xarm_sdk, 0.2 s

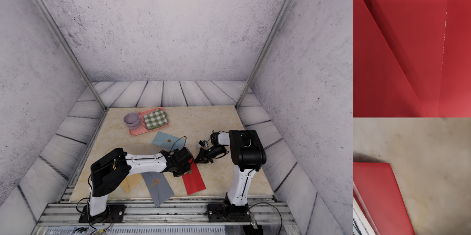R 263 -176 13, -18 73 -66, -8 -68 -73, 0. L 203 -113 21, 10 -43 -90, 23 -87 44, 0. Camera -61 -59 802, 66 0 -75, 0 -100 -1
right.set_servo_cartesian([262.7, -176.4, 13.1, -131.8, 10.6, 4.6])
right.set_gripper_position(0)
left.set_servo_cartesian([203.5, -113.2, 20.7, 153.8, 0.7, 14.8])
left.set_gripper_position(0)

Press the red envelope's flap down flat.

right.set_servo_cartesian([257.9, -178.8, 5.3, -134.2, 11.8, 5.1])
left.set_servo_cartesian([205.8, -110.6, 11.4, 155.4, 0.7, 16.3])
